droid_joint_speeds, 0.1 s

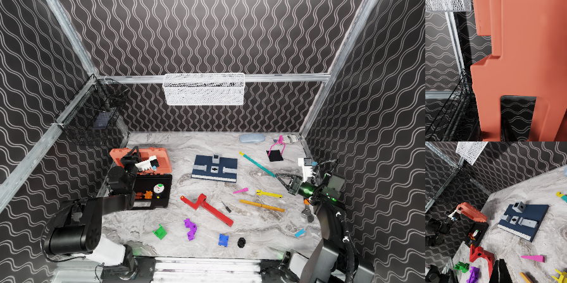R joints -29 69 38 -11 -77 5, 300 -286 221, 62 77 -16, 45 -52 -72, 0. L joints 6 90 29 65 4 91, 432 339 218, 100 4 5, 5 2 -100, 18. Camera -82 -44 870, 66 4 -75, 3 -100 -3

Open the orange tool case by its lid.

[0.00, 0.00, 0.00, 0.00, 0.00, 0.00, 1.00, -0.01, 0.24, 0.13, 0.15, 0.01, 0.00, 0.82]
